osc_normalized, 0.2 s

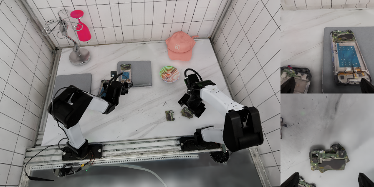R 174 -278 50, -1 -1 -100, -73 -69 1, 82. L 382 118 59, 90 -6 -44, -7 -100 -1, 92. Camera -161 7 901, 47 -2 -88, -8 -100 -1

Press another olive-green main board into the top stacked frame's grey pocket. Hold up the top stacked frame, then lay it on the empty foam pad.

[0.000, -0.005, -0.040, -0.001, 0.004, 0.000, -0.78, -0.110, 0.148, -0.003, 0.002, 0.030, -0.045, -1.00]
